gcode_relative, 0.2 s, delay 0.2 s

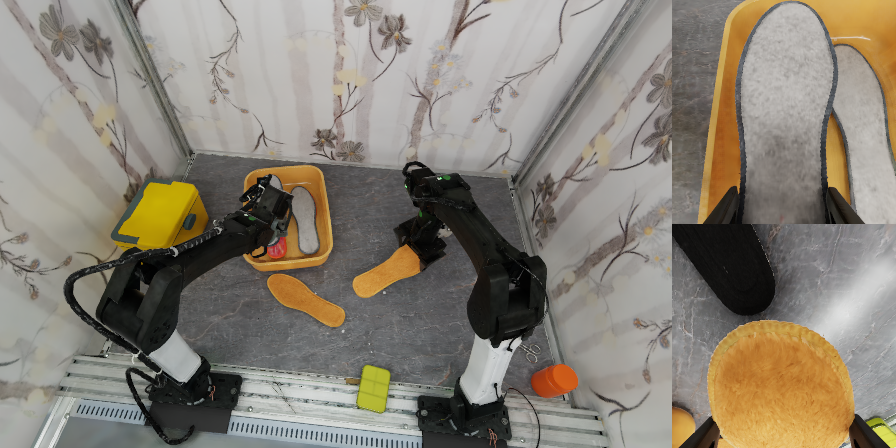R 333 -178 132, -6 5 -100, -79 -61 1, 78. L 404 206 126, 66 19 -73, 22 -97 -6, 55. Camera -116 -13 892, 57 4 -82, 9 -100 2

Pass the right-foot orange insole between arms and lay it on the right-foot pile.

T1 G91 G1 X0.0 Y0.0 Z0.0 A0.0 B0.0 C0.0 S61.7
T2 G91 G1 X16.1 Y-3.7 Z-14.8 A-0.9 B-2.5 C0.5 S40.0
